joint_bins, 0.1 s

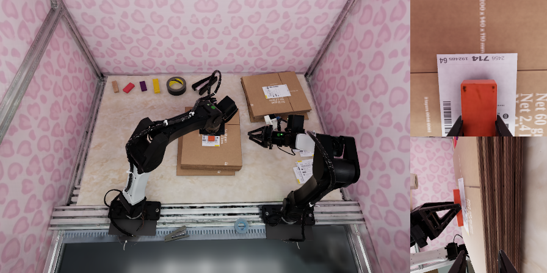R joints -4 96 38 1 -67 33, 314 -168 89, 25 91 -33, -7 -33 -94, 31. L joints -47 116 94 -54 -13 -44, 331 8 93, 32 -1 -95, 0 -100 1, 29. Camera -158 34 941, 48 0 -88, 3 -100 1

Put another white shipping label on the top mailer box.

131 131 126 139 131 137 80 129 131 128 127 130 129 33
